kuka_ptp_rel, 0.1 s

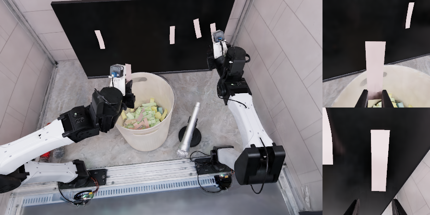R joints -2 63 56 1 -2 -16, 391 -314 354, 99 -1 -11, 3 -96 29, 41. L joints -66 66 69 -24 -47 -14, 238 43 364, 92 -31 -24, -33 -94 -3, 16. Camera -181 -44 881, 51 -3 -86, -10 -99 -2

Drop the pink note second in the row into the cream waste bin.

R: PTP_REL {A1 -0.02, A2 0.53, A3 0.29, A4 0.14, A5 -0.03, A6 -0.03}
R: GRIP(40.4)
L: PTP_REL {A1 -0.69, A2 -0.39, A3 -0.07, A4 -1.06, A5 0.00, A6 -0.76}
L: GRIP(0.3)
